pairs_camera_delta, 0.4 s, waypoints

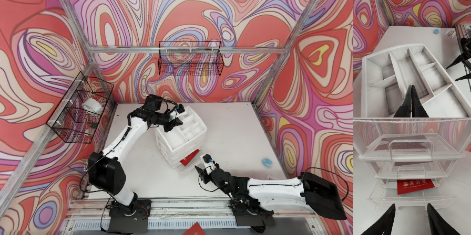R 128 252 796, -52 -30 80, 82 -43 37, 56. L 20 30 769, 80 19 57, 21 80 -57, 0. Camera 879, 0 -63 -77

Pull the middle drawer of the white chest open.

R: position x=-40 y=-36 z=+40 rotation rx=+2.2 ry=-0.6 rz=-0.4 grip=-1 | L: position x=-12 y=+18 z=+21 rotation rx=-3.6 ry=-4.4 rz=+0.5
